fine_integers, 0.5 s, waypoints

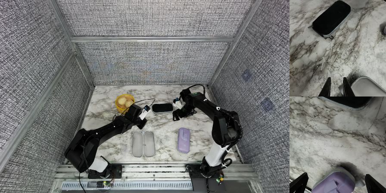R 326 -188 104, 0 22 -98, 42 -89 -20, 91. L 302 62 120, 45 -52 -73, -74 -68 2, 19. Camera -125 60 905, 63 0 -77, 0 -100 -1
32635,-18814,10386,-28567,-6277,-722,9116,30202,6163,12025,24387,-10601,9532,1931

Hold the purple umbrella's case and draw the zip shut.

25709,-22124,9164,-30897,3151,1978,9239,30949,6457,12502,24584,-10132,10105,1958
